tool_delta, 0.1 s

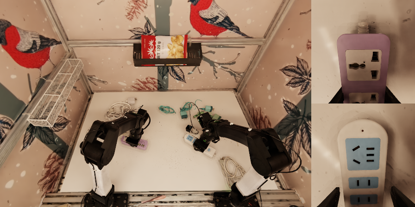R 250 857 408, -14 98 12, 61 -1 80, 77. L -133 852 421, -16 99 3, 29 2 96, 48. Camera 882, -1 77 64, 100 1 0

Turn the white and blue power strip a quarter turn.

R499499504501498500499 L500500500500500500456
